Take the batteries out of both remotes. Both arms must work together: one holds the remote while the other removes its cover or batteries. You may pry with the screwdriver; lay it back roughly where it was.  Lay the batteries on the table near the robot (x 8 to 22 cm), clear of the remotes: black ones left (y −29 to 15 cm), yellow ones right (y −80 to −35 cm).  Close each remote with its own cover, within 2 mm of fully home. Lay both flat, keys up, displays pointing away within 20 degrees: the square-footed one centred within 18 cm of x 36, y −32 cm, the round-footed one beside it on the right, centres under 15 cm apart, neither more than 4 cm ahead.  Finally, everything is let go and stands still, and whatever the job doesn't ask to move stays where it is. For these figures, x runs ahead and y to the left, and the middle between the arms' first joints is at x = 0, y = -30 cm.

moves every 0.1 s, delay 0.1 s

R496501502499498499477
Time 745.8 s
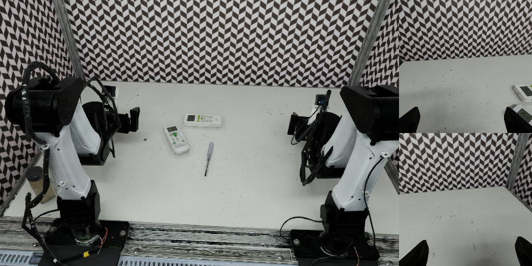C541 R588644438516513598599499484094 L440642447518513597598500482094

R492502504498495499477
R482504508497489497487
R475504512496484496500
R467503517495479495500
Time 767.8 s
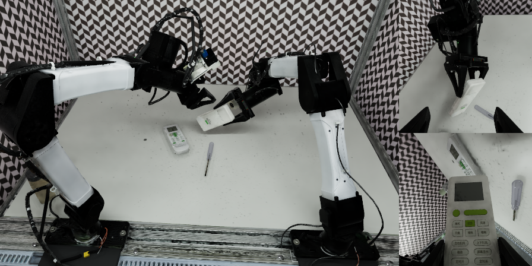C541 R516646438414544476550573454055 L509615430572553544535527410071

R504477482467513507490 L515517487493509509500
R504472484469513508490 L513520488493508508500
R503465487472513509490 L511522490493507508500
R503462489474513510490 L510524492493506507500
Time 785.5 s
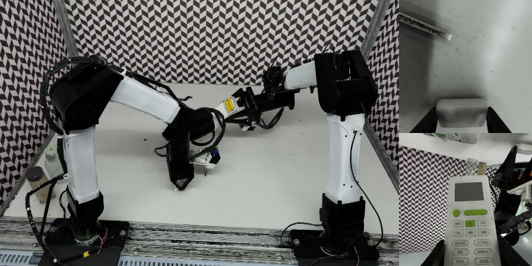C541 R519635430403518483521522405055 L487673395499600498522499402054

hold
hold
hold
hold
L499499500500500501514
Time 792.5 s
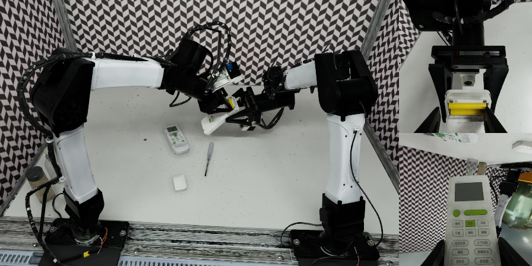C541 R519635430403517483520522405055 L522627431573561532521525405047

L498506499
L498505499
L498505499
L498505499
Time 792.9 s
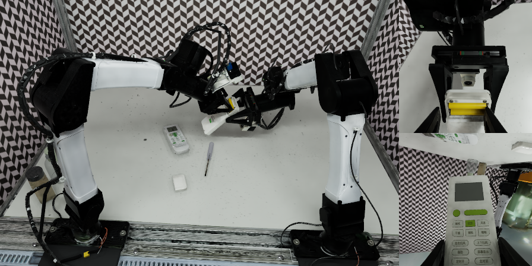C541 R519636430403518483520522404055 L522627431573561532522524405047

L498505499
L498505499
L498504499
L498504499
L498504498
L498504499
L498504499
L498504499
L499504498
L499504498
L498503499
L498503499
L499503499
L499503499
L499503499
L499503499
L499503499
L499503499
L499503499
L499502499
L499502499
hold
L502498502
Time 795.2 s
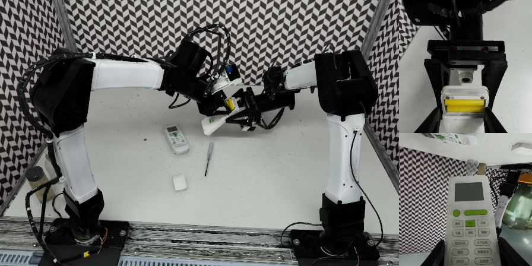C541 R519636430403518483520522405055 L521629430571563531522523405047

L502496502
L502496502
L502496502
L501495502
L500494501
L500493501
L500493501
L501493501
L502494501
L503494502
L503494503
L503495503
L503494503
L503495502
L503495502
L503494502
L503495502
L503495502
L503495502
L503495502
L503495502
L503495502
L503495502
L503495501
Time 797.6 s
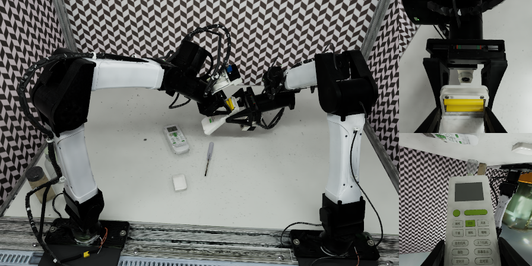C541 R519635430403518484520522405055 L522629430571563531522523405047

L502496501
L502496501
L502496501
L502496501
L502496501
L502496501
L502496501
L502496501
L502496501
L502496501
L501496501
L501495500
L500494500
L499493500
L500493500
L500493500
L501494501
L503494502
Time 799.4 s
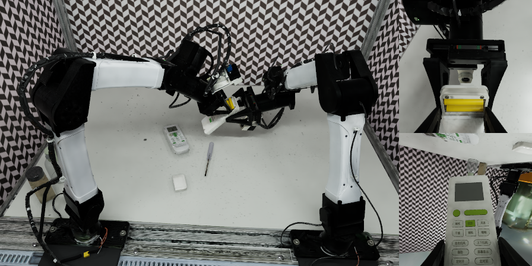C541 R519635430403518484520522405055 L522628430571563531522522405047

L503495502
L503495502
L503495502
L503495502
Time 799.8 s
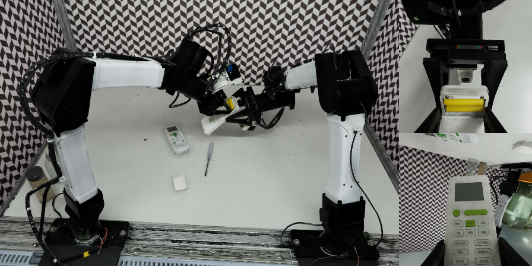C541 R519635430403518483520522405055 L522628430571563531521522405047

L503495502
L503495502
L503495502
L503495502
L503495502
L504495502
L503495502
L503495502
L503495502
L503495502
L503495502
L502495501
L501494500
L498493499
L496492497
L496492497
L495491497
L494490496
L494490496
L494490496
L495490497502500498500
R501501501 L495491497502500498500
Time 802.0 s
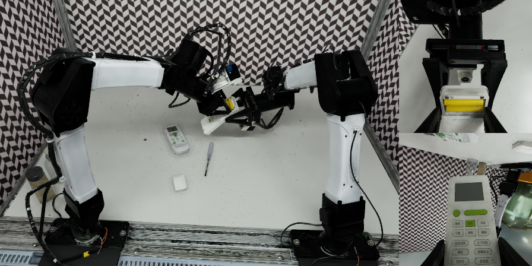C541 R518635430403517483521522405055 L521628430571564531521522405047

R501501501 L495490497502500498500
L495490497502500498500
R502501501 L496491497502500498500
R503502503 L497492498502500498500
R504504504 L499494499
R505505505501502497490 L500495500
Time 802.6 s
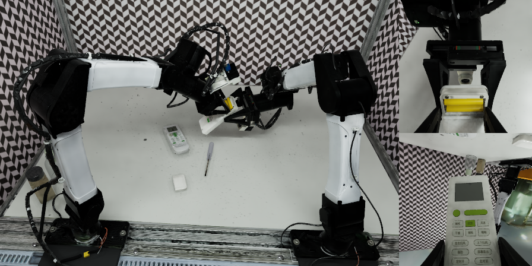C541 R517634429403515481522522405055 L520627429571563531522523405047

R505505505501502497490 L500496500
R505505505501502497490 L500496500
R503505505502502497490 L500496500
R503505504502501498490 L501496500
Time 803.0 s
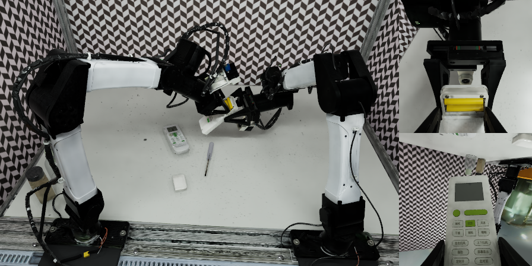C541 R517634429403515481522521405055 L520627429571563531522523405047

R503505504502501498490 L501498500
R502504504501501498490
R501505503
R500505501
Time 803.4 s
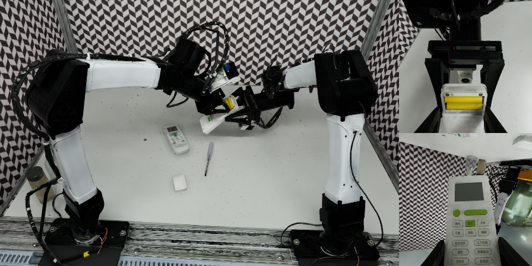C541 R518634430403516482521522405055 L520626429572562532522523405047

R500504500
R500503500
R500503500
R500503500
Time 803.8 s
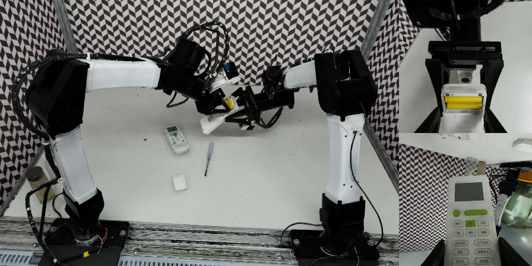C541 R518634430403517482521522405055 L520626429572562532522523405047

R500502500
R500502500
R500502500
R500502500
R500502500
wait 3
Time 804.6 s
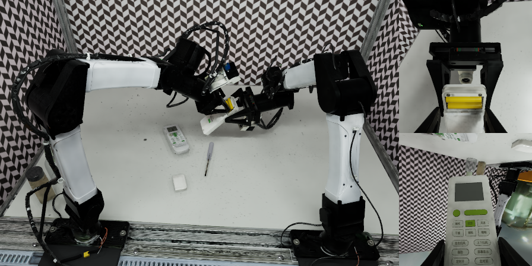C541 R518635430403517482521522405055 L520626429572562532522524405047

hold
L501500499
hold
L502501498500500498500
L503501499
L504503499
L504505498
L504507498
L505509498
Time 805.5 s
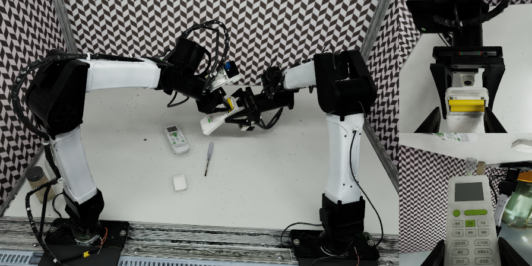C541 R518635430403517482521522405055 L521625430573560533522525406047

L504510498
L504511498497500500500
L503512498497500501500
L503512497497500501500
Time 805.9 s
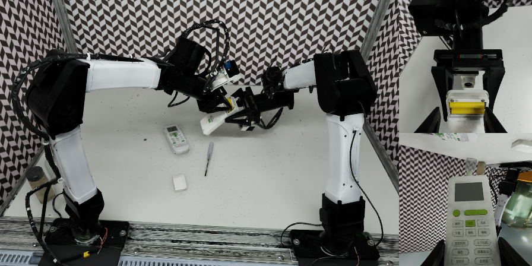C541 R518635430403517482521522405055 L522625430574559534522526406047

L503512497496500501500
L503513497496500501500
L502512498497500501500
L502511498497500501500
L501507499
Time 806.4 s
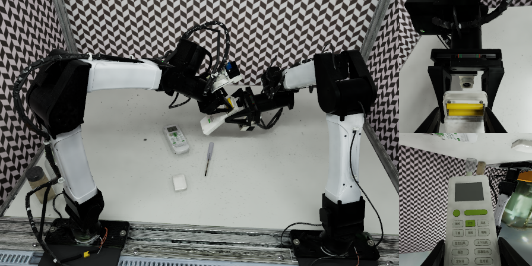C541 R518635430403517482521522405055 L522626429573560533522524406047

L501502499
hold
hold
hold
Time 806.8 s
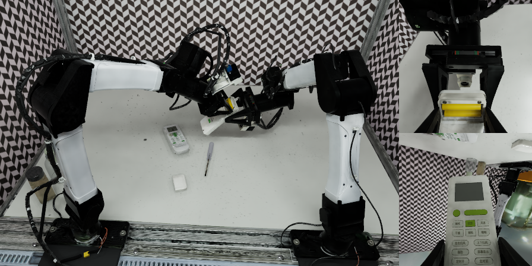C541 R518635430403517482521522405055 L522628429573560532522523405047

L500500500500500500494
L500500500500500500494
L500500500500500500488
L500500500500500500488
L500500500500500500488
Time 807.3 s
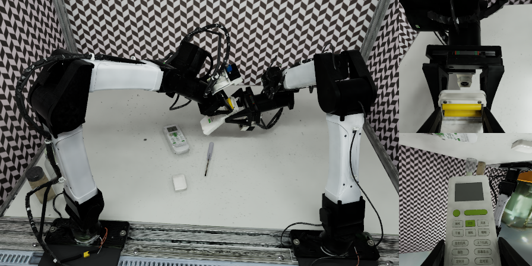C541 R518635430403517482521522405055 L522628429573560532523522405043

L500500500500500500488
L500500500501500500494
L500500500500500500494
L500500500500500500494
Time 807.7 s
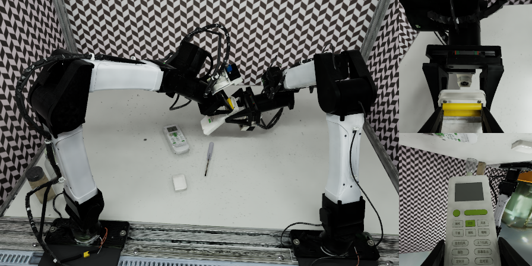C541 R518635430403517482521522405055 L522628429573560532523522405042

L499500500500500501504
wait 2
L498498500
L496498499
L491494498
L486490496
L480488489499500503500
L477486480498500505500
L478493467495500511500
R502502502 L482503457492499516500
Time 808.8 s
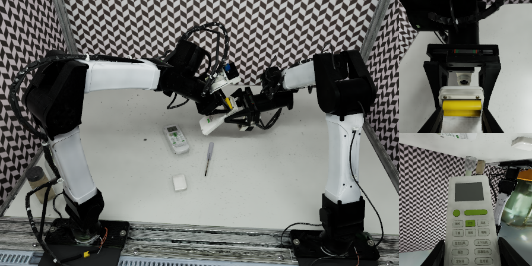C541 R518635429403516481522521405055 L520626427572562532523522405042

R502502502 L488517454490498521500
R501501501 L491522457490496523500
L489512474493494517500
L492512481494493517500
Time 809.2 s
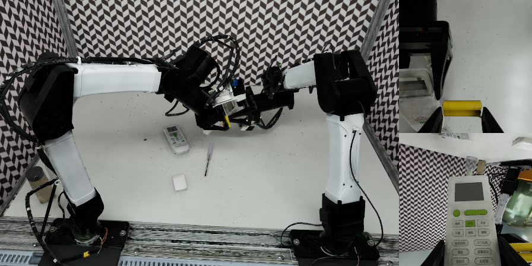C541 R518634430403516482521521405055 L519631411561576522515516403042

L495519480493492519500
L495517485494493517500
L499522480493494518500
L498523482493493519500
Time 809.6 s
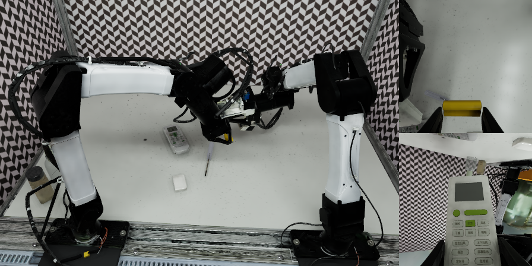C541 R518635430403516482521521405055 L520637403548586517515512402042

L499518487495494516500
L502522485494494518500
L502525485493494519500
L503521489495494517500
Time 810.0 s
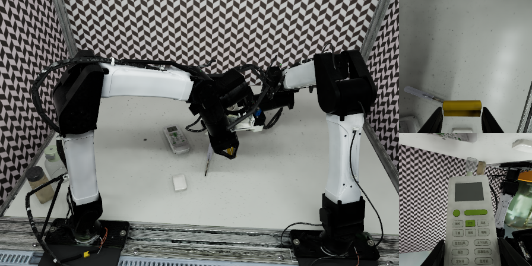C541 R518635430403517482521522405055 L523645397534593512516507401042

L503526487494495518500
L503528487494494520500
L504524490495495518500
L503527489495495518500
